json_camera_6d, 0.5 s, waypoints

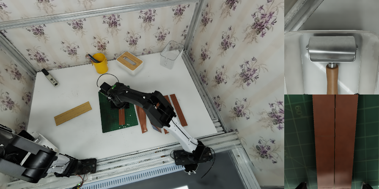R -131 79 948, -1 38 93, 99 -9 5, 57. L -572 257 763, -14 43 89, 55 -72 43, 45. Camera 877, -1 -51 -86
{"right": {"position": [-0.131, 0.079, 0.948], "rotation": [-0.100, -0.922, 0.374, 0.995, -0.089, 0.045], "gripper": 0.057}, "left": {"position": [-0.572, 0.257, 0.763], "rotation": [-0.822, -0.552, 0.136, 0.551, -0.716, 0.428], "gripper": 0.045}}

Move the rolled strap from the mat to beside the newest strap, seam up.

{"right": {"position": [-0.127, 0.085, 0.953], "rotation": [-0.103, -0.916, 0.388, 0.995, -0.097, 0.036], "gripper": 0.058}, "left": {"position": [-0.536, 0.213, 0.746], "rotation": [-0.604, -0.733, 0.314, 0.794, -0.517, 0.321], "gripper": 0.046}}
